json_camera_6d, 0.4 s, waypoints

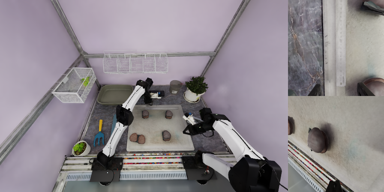R 290 256 666, -54 51 67, 81 12 57, 0. L 62 55 845, 35 58 74, 1 78 -62, 48. Camera 795, -1 -63 -77
{"right": {"position": [0.290, 0.256, 0.666], "rotation": [-0.206, -0.853, 0.479, 0.813, 0.123, 0.569], "gripper": 0.000}, "left": {"position": [0.062, 0.055, 0.845], "rotation": [0.935, -0.230, -0.270, 0.014, 0.784, -0.621], "gripper": 0.048}}

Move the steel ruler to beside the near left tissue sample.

{"right": {"position": [0.290, 0.257, 0.666], "rotation": [-0.207, -0.852, 0.481, 0.813, 0.124, 0.570], "gripper": 0.000}, "left": {"position": [0.051, 0.063, 0.843], "rotation": [0.945, -0.220, -0.242, 0.008, 0.756, -0.654], "gripper": 0.048}}
